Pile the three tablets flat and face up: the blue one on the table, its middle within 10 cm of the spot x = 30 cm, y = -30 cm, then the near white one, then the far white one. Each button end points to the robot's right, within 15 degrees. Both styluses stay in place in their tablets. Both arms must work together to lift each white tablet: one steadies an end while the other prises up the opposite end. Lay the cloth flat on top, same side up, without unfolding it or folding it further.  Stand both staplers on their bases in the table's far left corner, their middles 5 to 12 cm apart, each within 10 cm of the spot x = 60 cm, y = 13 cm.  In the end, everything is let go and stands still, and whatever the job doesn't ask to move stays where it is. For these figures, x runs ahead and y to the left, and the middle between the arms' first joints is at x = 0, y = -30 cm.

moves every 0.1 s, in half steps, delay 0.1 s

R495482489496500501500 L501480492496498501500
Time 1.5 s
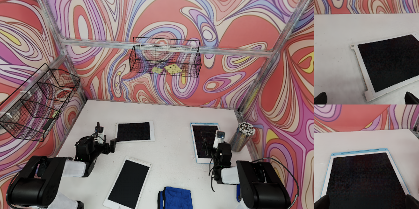C545 R582693374514534593599501485092 L435695376526542587597493475091

R489462478488498501500 L503460483490498502500
R482428464481498501500 L505426472483496504500
R475406454475498503500 L509400467479494508500
R469402446465498503500 L508398455470492509500
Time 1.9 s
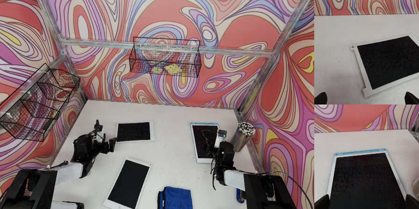C545 R580682370513537592599501486092 L436683374524543587597494476091

R470414433453500503500 L503416442458490510500
R472430422443500503500 L498432431446488511500
R472440412439500504500 L496438425443488513500
R475440405438500502500 L497432419445488512500
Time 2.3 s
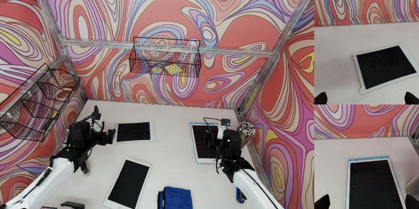C545 R574660364509549587599501489092 L439662369520554581598495479091

R474436401441502503500 L493426414448488512500
R476428400442502501500 L492422413450486513500
R477424398444502500500 L492422415449486514500
R480430402444502500500 L491432418449486514500
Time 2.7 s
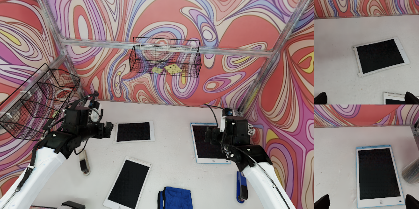C545 R568642354506565576600502491092 L441643362515568572598496483091

R481436401444502500500 L487436419452486515500
R487454409448502500500 L485452423456486514500
R494468419456504497500 L483462427460488513500
R499488430463504496500 L481478438466490511500
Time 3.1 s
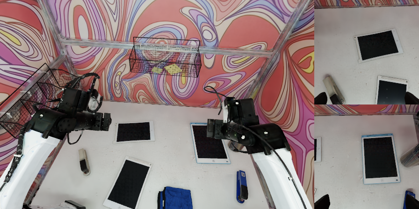C545 R564628345503578563600502492092 L442629355510579561599497488091

R500492441469504497500 L482486447473492510500
R503498456479504498500 L483498458480494509500
R504500468486502498500 L487504468486496508500
R503504476490502497500 L488506476491496504500
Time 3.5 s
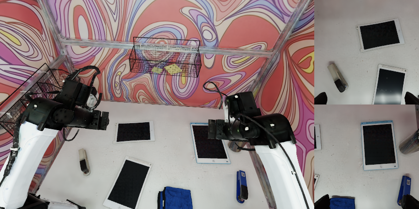C545 R564627340504584554600501491092 L441627351506584553599499490091

R503500483494502499500 L490502482495496503500
R502498489 L494498487
R503496493 L492498489
R501496494 L493498490
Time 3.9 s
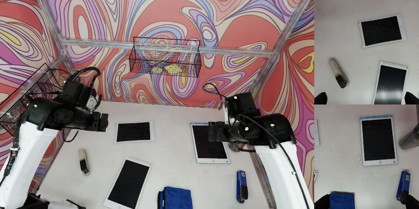C545 R564628338504585552600500491092 L441628349505586551600500491091

R502496496 L495496493
L498494497
L499494498
hold
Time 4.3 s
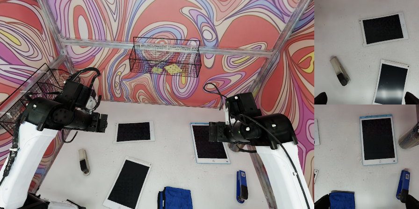C545 R564627338505586552600500491092 L440628349504586551600501492091

hold
hold
R494518523500504500495 L496514498500498500500
R488536545500508503495 L492530499500494500500
R478564577497512507491 L487546499500492500500
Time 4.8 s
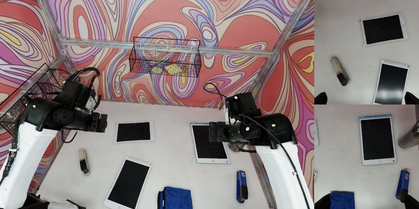C545 R564628339506586551599500489087 L440629348503586550600501492091

R473582600497516510493 L485550503502488499500
R473588614499518513490 L484556509506486498494
R475586620503520515493 L482562513506482498494
R488584621506522515490 L478566513508480497494
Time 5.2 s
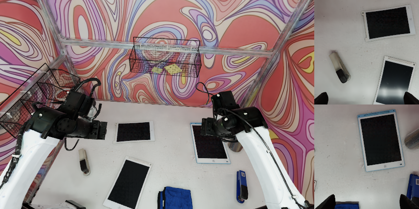C545 R560643354507589546598502481075 L438640345500588548600502496085

R499584620505522518493 L475566517508480497500
R517586618505522518490 L474568518509478496500
R527588615505522518493 L475568517510478498500
R539588607504520519490 L475570517510478498495
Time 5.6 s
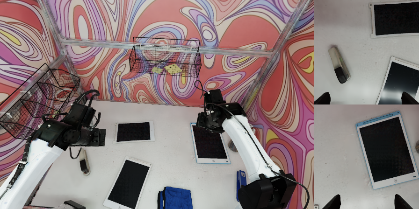C545 R563657372508589544595507469062 L434652345495588548600502506083

R546586604503518518493 L475570517509480499495
R557584599503516518490 L473568517509478499495
R565576599506514515493 L473570517509478499500
R571562597509514516490 L472570515510478498500
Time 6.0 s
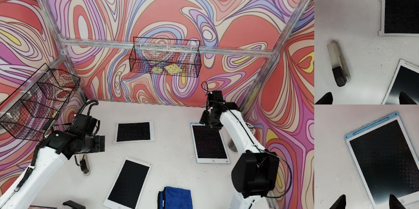C545 R573673385507591540590511457050 L430665345490588547599503515076

R577556595510512515493 L469570515510478498500
R583554591510512515490 L466568514509478499495
R587558585508510514493 L464566515509478499495
R588560580505508514490 L459564514509478499494
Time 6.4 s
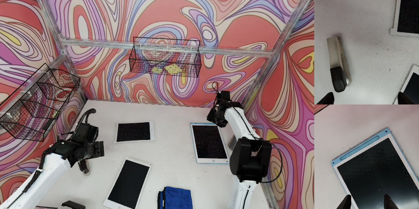C545 R588684399506591541584518448038 L426677344486587546597503525072

R590562579505508514493 L454564515509478499500
R579566567504506512492 L449556514509480499500
R568572552501504512495 L445552516509482499500
R537576528497500510500 L444546518507484500495
